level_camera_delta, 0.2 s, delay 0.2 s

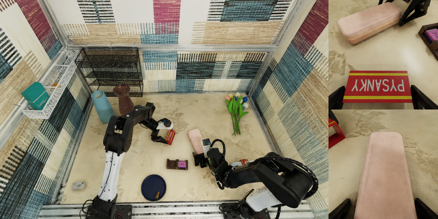R 201 855 396, -24 57 79, 96 0 29, 92. L 16 841 492, 77 58 -26, -32 1 -95, 92. Camera 875, -1 77 63, 100 1 0

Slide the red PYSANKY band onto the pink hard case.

R503503498499500499501 L500500500500500500501
